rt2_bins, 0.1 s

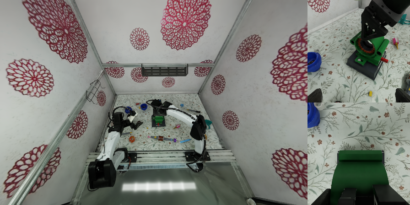R 340 7 158, 46 5 -89, 3 -100 -4, 70. L 262 188 188, 52 -77 -37, -83 -56 0, 93. Camera -137 65 878, 65 -1 -76, -2 -100 0

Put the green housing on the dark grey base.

0 128 128 127 128 128 128 176 128 128 128 128 128 128 0
